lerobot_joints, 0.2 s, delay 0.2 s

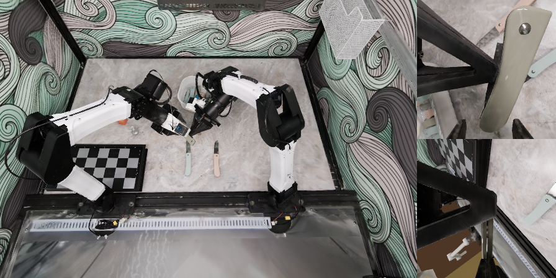R joints 31 115 88 -74 -57 5, 219 -3 151, -53 66 -53, 8 -58 -81, 1. L joints -33 90 63 -39 26 91, 254 46 131, 6 -57 -82, -74 52 -42, 44. Camera -174 -45 847, 47 -2 -88, -1 -100 1
{"right_j1.pos": 31.4, "right_j2.pos": 114.6, "right_j3.pos": 88.0, "right_j4.pos": -74.2, "right_j5.pos": -57.3, "right_j6.pos": 4.8, "right_grip.pos": 1, "left_j1.pos": -33.3, "left_j2.pos": 89.5, "left_j3.pos": 62.7, "left_j4.pos": -39.1, "left_j5.pos": 26.2, "left_j6.pos": 91.3, "left_grip.pos": 48}

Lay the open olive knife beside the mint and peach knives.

{"right_j1.pos": 31.3, "right_j2.pos": 114.6, "right_j3.pos": 88.0, "right_j4.pos": -74.2, "right_j5.pos": -57.4, "right_j6.pos": 4.8, "right_grip.pos": 0, "left_j1.pos": -33.3, "left_j2.pos": 89.5, "left_j3.pos": 62.5, "left_j4.pos": -39.2, "left_j5.pos": 26.1, "left_j6.pos": 91.0, "left_grip.pos": 0}
